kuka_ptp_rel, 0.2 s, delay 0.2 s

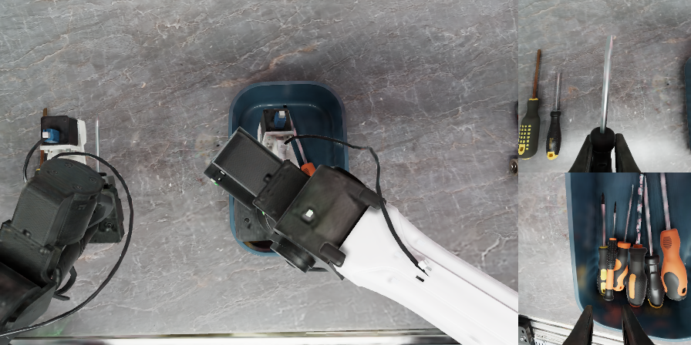R joints 53 100 76 -54 -2 50, 218 -11 105, 11 19 -98, 5 -98 -19, 28. L joints -32 61 40 -38 -14 -29, 248 202 118, 54 -4 -84, 2 -100 6, 20. Camera 159 -1 777, 16 0 -99, -1 -100 0

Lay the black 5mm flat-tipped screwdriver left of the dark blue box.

R: PTP_REL {A1 -0.10, A2 -0.19, A3 0.02, A4 -0.17, A5 -0.07, A6 0.19}
R: GRIP(27.8)
L: PTP_REL {A1 2.65, A2 4.93, A3 -0.54, A4 0.97, A5 2.02, A6 2.16}
L: GRIP(0.0)
